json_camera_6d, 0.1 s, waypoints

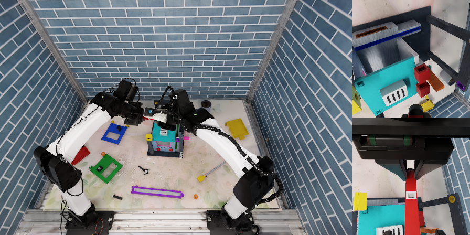R -78 1 747, -66 2 75, 14 -98 15, 39. L -158 0 801, 30 21 93, 15 -97 18, 14. Camera 875, -2 -63 -78
{"right": {"position": [-0.078, 0.001, 0.747], "rotation": [-0.739, -0.198, -0.644, 0.136, -0.980, 0.146], "gripper": 0.039}, "left": {"position": [-0.158, 0.000, 0.801], "rotation": [-0.942, -0.082, 0.324, 0.145, -0.974, 0.176], "gripper": 0.014}}

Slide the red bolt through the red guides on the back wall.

{"right": {"position": [-0.090, 0.002, 0.764], "rotation": [-0.734, -0.227, -0.640, 0.153, -0.973, 0.170], "gripper": 0.040}, "left": {"position": [-0.158, 0.000, 0.800], "rotation": [-0.941, -0.081, 0.330, 0.145, -0.974, 0.172], "gripper": 0.000}}
